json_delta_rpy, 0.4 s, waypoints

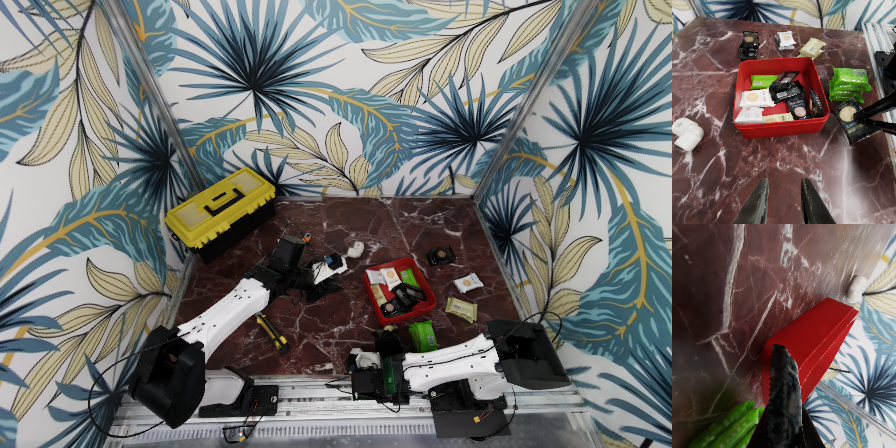R 138 -96 74, 80 -9 -59, 59 27 76, 13. L 251 42 173, 12 -83 -55, -99 -16 2, 22. Camera -109 70 895, 62 -3 -78, -2 -100 2

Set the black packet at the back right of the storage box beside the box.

{"right": {"position": {"x": 4.1, "y": 3.9, "z": -14.0}, "rotation": {"roll": 3.2, "pitch": -4.2, "yaw": -0.2}, "grip": 0.13}, "left": {"position": {"x": 0.2, "y": -0.3, "z": 0.1}, "rotation": {"roll": 0.2, "pitch": -0.5, "yaw": -0.3}}}
